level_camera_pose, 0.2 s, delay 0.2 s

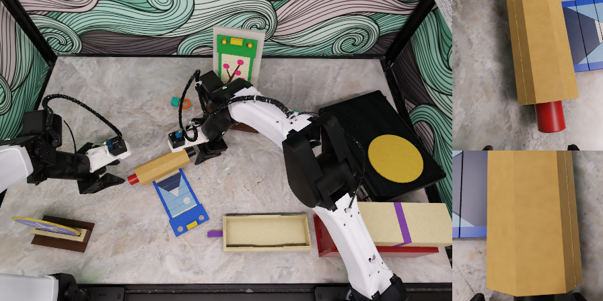R -81 685 356, -54 82 -21, -47 -8 88, 56. L -262 645 281, 52 81 26, 38 5 -92, 51. Camera 708, 1 88 47, 100 -1 0
R480671339446582479453492588056 L434661320552581526538505408051

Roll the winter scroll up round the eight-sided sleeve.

R479669339447583481452489587000 L436661317566575497541461418058
